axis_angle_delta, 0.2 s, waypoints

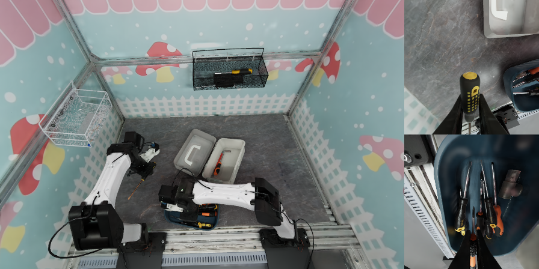R 95 89 92, -1 -2 -100, 99 -15 -1, 10. L 268 290 145, 17 -11 -98, -52 -85 0, 26. Camera -109 42 890, 62 -1 -79, -3 -100 -1

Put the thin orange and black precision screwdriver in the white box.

right position: 0.1 0.3 2.5; rotation: 0.91 -0.41 0.00 3.0; gripper: 0.0
left position: 0.0 0.0 0.0; rotation: 0.59 -0.14 0.79 0.1; gripper: 0.0
